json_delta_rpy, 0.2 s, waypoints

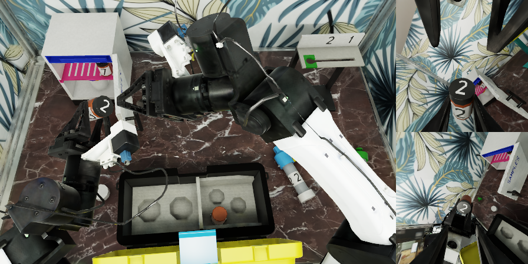R 266 100 421, 14 90 -42, 35 -44 -83, 48. L 277 182 371, 99 -5 9, 5 -58 -81, 37. Camera -3 -2 843, 45 0 -89, -1 -100 0

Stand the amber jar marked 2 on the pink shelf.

{"right": {"position": {"x": -7.2, "y": -22.5, "z": 3.6}, "rotation": {"roll": -0.6, "pitch": -0.3, "yaw": -1.4}}, "left": {"position": {"x": 27.2, "y": 16.3, "z": -21.6}, "rotation": {"roll": -8.5, "pitch": 1.1, "yaw": -0.9}, "grip": 0.28}}
